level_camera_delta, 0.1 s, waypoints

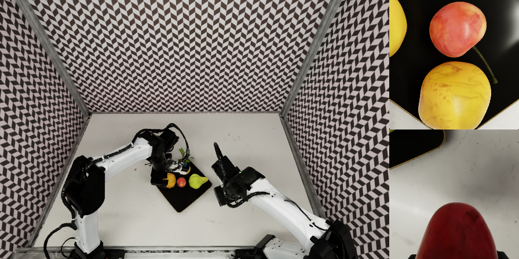R 117 778 312, -7 97 23, 93 -2 36, 52. L -131 812 412, 9 100 -2, -5 -1 -100, 91. Camera 886, 0 77 64, 100 0 0

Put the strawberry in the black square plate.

R497491496500499503460 L479469497501502499501
